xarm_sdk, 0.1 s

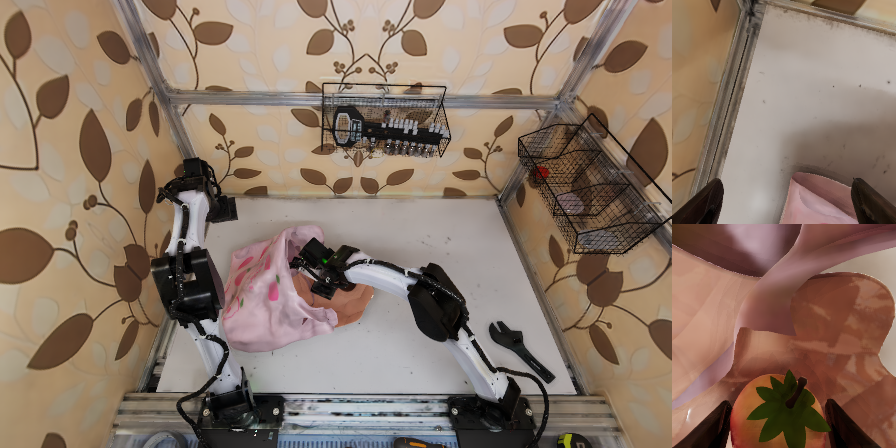R 355 107 33, 37 14 -92, 88 -38 29, 66. L 478 429 188, 44 11 -89, 25 -97 0, 86. Camera -140 83 917, 63 -1 -77, 0 -100 1
right.set_servo_cartesian([354.8, 106.9, 33.3, 162.5, -15.3, 71.6])
right.set_gripper_position(602)
left.set_servo_cartesian([478.4, 428.9, 187.6, 180.0, -26.7, 14.4])
left.set_gripper_position(785)

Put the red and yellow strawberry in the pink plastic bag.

right.set_servo_cartesian([354.8, 107.9, 33.3, 162.6, -15.3, 71.8])
right.set_gripper_position(526)
left.set_servo_cartesian([478.2, 428.8, 187.7, 179.9, -26.7, 14.3])
left.set_gripper_position(789)
